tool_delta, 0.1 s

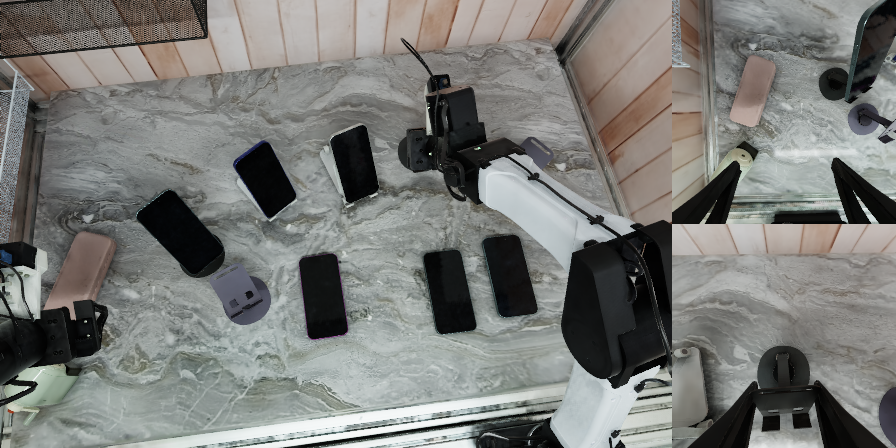R 166 701 406, -6 78 62, 99 -1 11, 57. L -374 598 71, -6 91 41, 99 0 13, 93. Camera 771, -1 94 33, 100 1 0

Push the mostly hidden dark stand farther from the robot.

R505499503501502500475 L500500500500500500501
